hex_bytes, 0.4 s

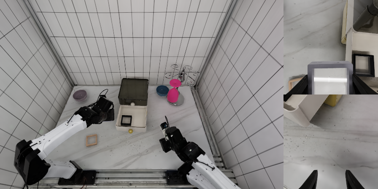R 135 777 308, -27 79 55, 90 0 44, 50. L -218 708 438, 0 82 58, 100 -3 5, 69. Camera 902, 0 76 65, 100 0 0

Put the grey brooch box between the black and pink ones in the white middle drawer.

80080080080080080074C7F2A4E7C17F67398275FB
